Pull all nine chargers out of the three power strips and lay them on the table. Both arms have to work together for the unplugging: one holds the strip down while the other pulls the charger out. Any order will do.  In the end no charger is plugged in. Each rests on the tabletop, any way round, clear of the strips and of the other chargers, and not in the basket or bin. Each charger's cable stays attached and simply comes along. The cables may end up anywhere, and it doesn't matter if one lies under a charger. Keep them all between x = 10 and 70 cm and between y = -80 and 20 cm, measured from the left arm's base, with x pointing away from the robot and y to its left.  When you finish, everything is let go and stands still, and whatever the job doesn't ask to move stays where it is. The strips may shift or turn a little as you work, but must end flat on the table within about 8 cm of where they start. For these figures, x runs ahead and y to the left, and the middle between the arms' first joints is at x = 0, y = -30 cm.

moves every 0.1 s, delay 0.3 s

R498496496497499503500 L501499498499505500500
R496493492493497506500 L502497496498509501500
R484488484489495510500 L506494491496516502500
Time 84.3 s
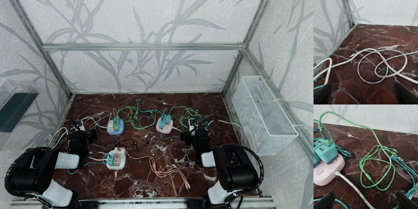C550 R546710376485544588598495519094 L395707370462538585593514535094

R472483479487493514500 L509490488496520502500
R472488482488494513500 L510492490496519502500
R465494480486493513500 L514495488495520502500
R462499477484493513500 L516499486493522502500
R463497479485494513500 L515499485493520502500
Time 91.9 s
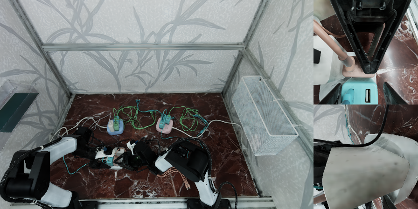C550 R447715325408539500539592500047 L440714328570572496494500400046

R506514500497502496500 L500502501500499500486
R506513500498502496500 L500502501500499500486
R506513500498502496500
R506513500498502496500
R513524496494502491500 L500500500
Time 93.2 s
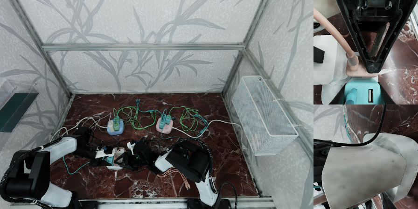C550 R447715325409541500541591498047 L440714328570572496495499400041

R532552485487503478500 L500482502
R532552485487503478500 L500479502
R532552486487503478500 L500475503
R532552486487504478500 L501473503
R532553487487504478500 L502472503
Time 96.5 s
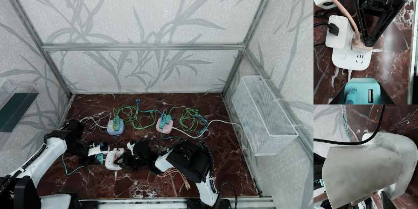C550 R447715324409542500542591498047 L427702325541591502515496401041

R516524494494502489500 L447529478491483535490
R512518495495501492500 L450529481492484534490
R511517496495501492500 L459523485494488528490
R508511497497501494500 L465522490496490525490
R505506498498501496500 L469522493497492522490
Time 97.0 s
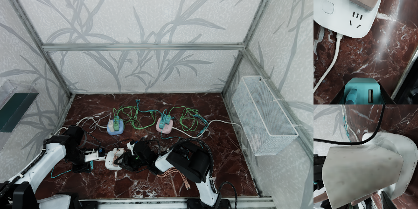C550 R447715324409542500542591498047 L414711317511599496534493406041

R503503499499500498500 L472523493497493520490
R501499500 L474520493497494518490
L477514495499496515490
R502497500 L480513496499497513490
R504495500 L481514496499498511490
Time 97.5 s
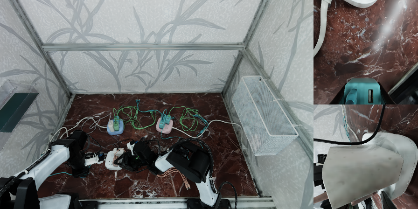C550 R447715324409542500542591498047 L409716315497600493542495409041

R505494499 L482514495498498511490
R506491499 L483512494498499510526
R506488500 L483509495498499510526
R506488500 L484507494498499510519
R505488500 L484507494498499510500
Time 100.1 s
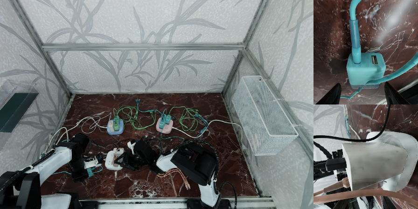C550 R449711324410544501544590499047 L404721313487599490547497412065

R505497500513510476500 L517465501488487479500
R508501500513512474500 L522467501485487478500
R510503499513513472500 L526468504485486477500
R510503498513513472500 L530474508485485476460
R509502497513513472500 L533478511485484476460
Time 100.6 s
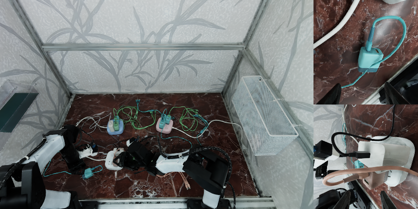C550 R449706323419557514558581507047 L405711318507598481560481423065

R509502497514513472500 L535485514485483476460
R509504497514514472500 L537490518485482477474
R509510497514515471500 L537494520486481477484
R511517498514516470500 L537497521487481477500
R512519498514516469500 L537499521487481477500
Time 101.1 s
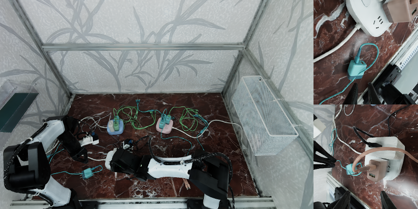C550 R447701320439571535578561513047 L414704326537587469565451441000

R514516499513515471500 L534500520488482478500
R515513500511513476500 L528498517491485482500
R517513501511512478500 L526498515493487484500
R517513502510511479500 L523498514495489485500
R513512501509509481500 L522499513496490486500
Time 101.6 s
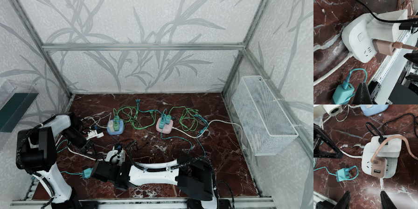C550 R444702318460577550591540511047 L423707333560572466562431463000

R513511500509508483500 L519499511496491488500
R513510500508507484500 L517498510497492489500
R512511501510508482500 L516499507496492489500
R511512503512509479500 L516500505495491488500
R512513503512509479500 L515500503495492488500
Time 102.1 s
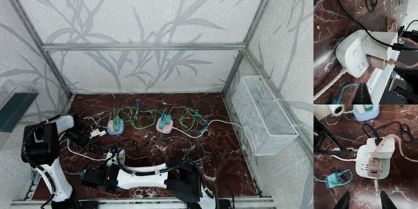C550 R445703318477577559597525506047 L429708337573561470556421476000

R517513503512509478500 L512499501496494490500
R521510504512509478500 L509497500498496493500
R520506503511507481500 L507496500499497495500
R519505502509505485500 L506496499498497495500
R519504500507503487500 L505496499499498496500
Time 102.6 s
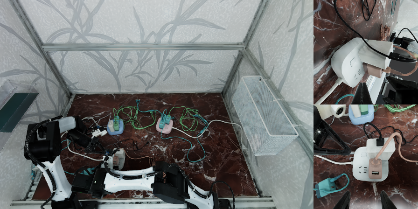C550 R443706318490575566599513500047 L432709339580554473551416482000

R516504500506502489500 L504497499499498497500
R513504500506501490500 L503498499
R511504500506501491500 L502498499
R510504500505501492500
R509503500503501493500
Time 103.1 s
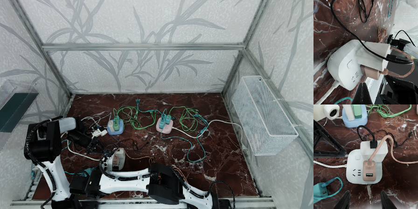C550 R445706319498572569600505497047 L433709339582551475549414484000

R507501501502501495500
R505499501
R503499501
hold
hold
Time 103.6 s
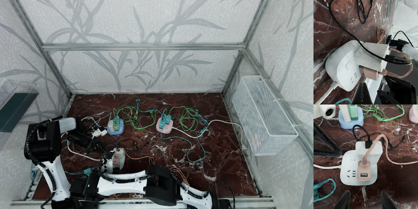C550 R447707319504569573600499496047 L433709339583550475548414484000

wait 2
R499503502 L502502499500501500500
R498506505 L504504498
R498512513 L510511495500503500500
R497519520499501500500 L515518494501503500500
R498526525 L517524496
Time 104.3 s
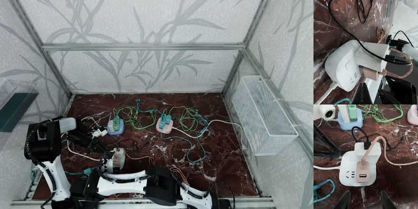C550 R448707319504568573600498496047 L434709338583550474548414485000

R500530529 L516528499
R501526523 L510525504
R499520516 L505522506
R498513509 L502521507
R498509504 L501522506
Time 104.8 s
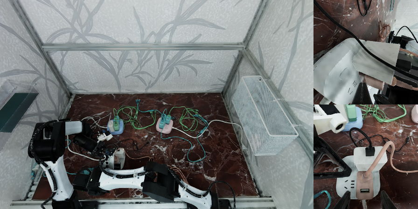C550 R447712326506568573600498494047 L439714334581550470548414484000

R500509502499499500464 L500519505
R501509502499499499464 L500514504
R502508502499500499480 L498514504
R502508502499500499486 L497515503502502502500
R502508501499500499486 L497514503502502502500
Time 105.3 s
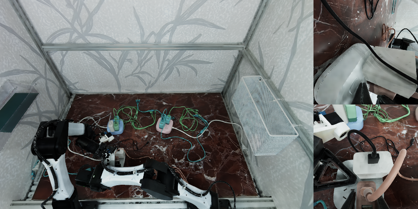C550 R446714329505568573600499494026 L441718335583548472546413485000

R501508500499500499486 L497514503502502502500
R501508500 L496514503503503503500
R501508500 L495514503504503504500
R501506500 L489524503507507510500
R501504500 L482534503509510515500
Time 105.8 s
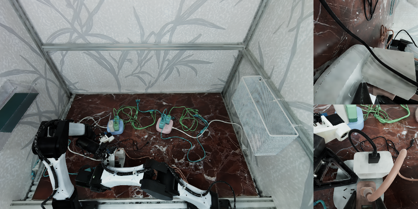C550 R446714329505567574600499495026 L441718335584546472545411487000

R501502500 L475544503512513521500
R501500500 L470551502514516525500
L469552503514516526500
R501498500 L469552503514516525500
R501496500 L469551503514516525500
R501494500 L469551503514516525500
R501491500 L469551503514515525500
R501488500 L470551503513515525500
R501484500 L470551503513515525500
R500480500 L469551503513515525500
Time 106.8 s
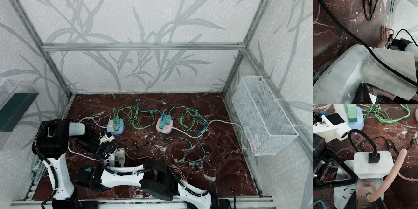C550 R446714329505568574600499495026 L441718335584547472545412486000

R500477500 L469551503513515525500
R501475500 L470551503513515525500
R501472501 L469551503513515525500
R501469501 L469551503513515525500
R501467501 L470551503513515525500
R501465501 L469551503513515525500
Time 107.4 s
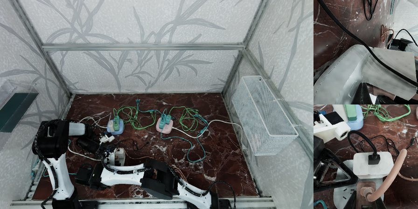C550 R446714329505570571600499494026 L441718335584547472545412486000

R501466501 L469551503513515525500
R501466500503499501490 L469551503513515525500
R502468500503499501490 L469551503513515525500
R502472500503499501490 L469551503513515525500
R502472500503500501490 L469551503513515525500
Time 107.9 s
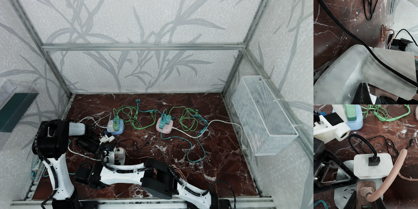C550 R446713330506571570600497494026 L441718335584547472545412486000

R501472500503500502490 L470551503513515525500
R501473500503500502490 L469551503513515525500
R501477500503500502490 L469551503513515525500
R498485500502500502490 L469551503513515525500
R495495499 L470551503513515525500
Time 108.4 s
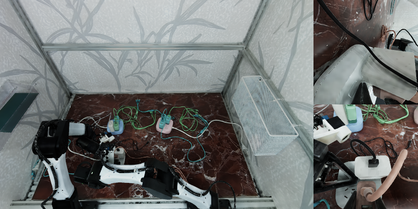C550 R447709330507570571600496494026 L441718335584547472545412486000

R496502499 L469551503513515525500
R497505499 L469551503513515525500
R498506500 L469551503513515525500
R498506500 L469551503513515525500
R498506500 L469551503513515525500
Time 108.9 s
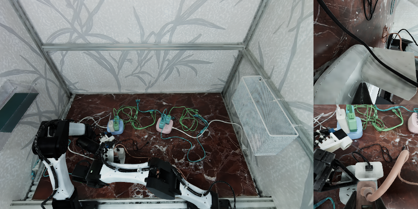C550 R447704330506569572600498494026 L441718335584547472545412486000

R498506500 L470551503513515525500
R499506500 L469551503513515525500
R499505500 L469551503513515525500
R500505500 L469551503513515525500
R500505500 L469551503513515525500
R501505500 L470551503513515525500
R501505500 L470551503513515525500
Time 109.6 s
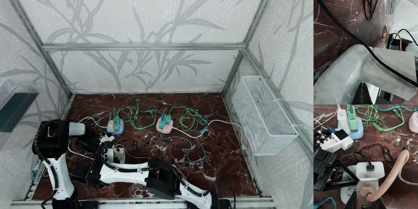C550 R447704330505569573600499494026 L441718335584547472545412486000

R501504500 L469551503513515525500
R501504500 L469551503513515525500
R501503500 L470551503513515525500
R501502500 L469551503513515525500
L469551503513515525500
L469551503513515525500
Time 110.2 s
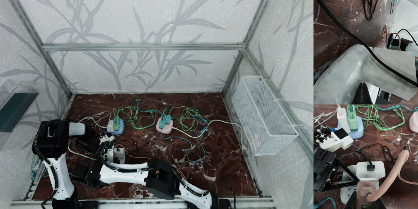C550 R446705330505569573600498494026 L441718335584547472545412486000

R503500495496497499490 L469551503513515525500
R505500491492494498490 L469551503513515525500
R518500487486490496490 L470551503513515525500
R528494485482487496490 L470551503513515525500
R535486487480486498490 L469551503513515525500
R537486490479485499490 L469551503513515525500
R524489495484488500490 L469551503513515525500
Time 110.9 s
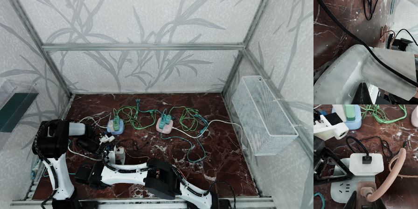C550 R451710327507574567600491500026 L441718335584547472545412486000

R525495496483487499490 L469551503513515525500
R527498495482486499490 L470551503513515525500
R524498494485488499490 L469551503513515525500
R526495495484487500490 L469551503513515525500
R528495496483486501490 L469551503513515525500
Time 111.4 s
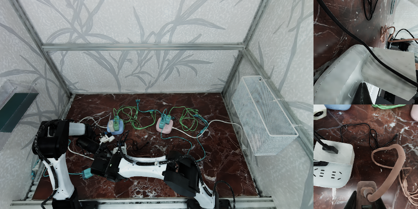C550 R467710324505587549598486516026 L441718335584547472545412486000

R524496494485487500490 L469551503513515525500
R527497495484487500490 L470551503513515525500
R529499495482485500490 L470551503513515525500
R526500493485487499490 L469551503513515525500
R529499494484486499490 L469551503513515525500
